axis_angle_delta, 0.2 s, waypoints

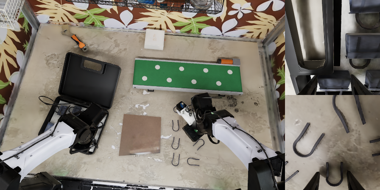R 268 -200 18, 9 9 -99, 68 -74 0, 46. L 191 216 24, 2 10 -99, 97 -23 0, 54. Camera 62 -3 875, 37 2 -93, 8 -100 1

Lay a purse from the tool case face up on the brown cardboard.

right position: 0.2 0.0 -0.3; rotation: 0.05 0.15 -0.99 0.4; gripper: 4.6
left position: 0.0 0.0 0.0; rotation: -0.34 0.40 -0.85 0.6
